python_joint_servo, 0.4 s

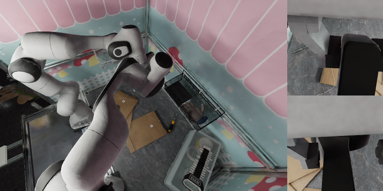R joints 28 -3 5 -103 21 111 -22, 458 63 504, -2 38 -93, 100 8 2, 21. L joints -24 -17 7 -119 -19 111 115, 465 110 492, 5 -37 -93, -99 -14 0, 55. Camera 232 -302 1087, 25 44 -86, 87 -49 0
right.servo_j([0.488, -0.052, 0.085, -1.798, 0.361, 1.929, -0.390])
right.gripper.move(0.021)
left.servo_j([-0.424, -0.294, 0.119, -2.071, -0.329, 1.934, 2.012])
left.gripper.move(0.055)

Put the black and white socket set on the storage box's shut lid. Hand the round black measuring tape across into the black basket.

right.servo_j([0.488, -0.046, 0.085, -1.790, 0.361, 1.929, -0.385])
right.gripper.move(0.000)
left.servo_j([-0.412, -0.314, 0.154, -1.979, -0.313, 1.808, 2.020])
left.gripper.move(0.054)
